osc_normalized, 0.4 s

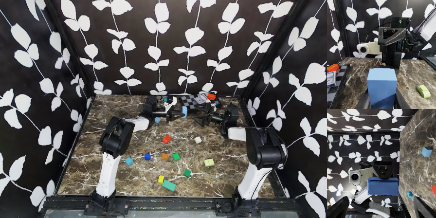R 422 -131 214, 34 94 -1, -2 0 -100, 93. L 424 -58 207, 1 -100 -1, -100 -1 3, 31. Camera -125 52 898, 64 -1 -77, 0 -100 1

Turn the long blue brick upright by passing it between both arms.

[0.000, 0.000, 0.000, 0.000, 0.000, 0.000, -1.00, 0.003, -0.002, 0.006, 0.000, 0.000, 0.000, 1.00]
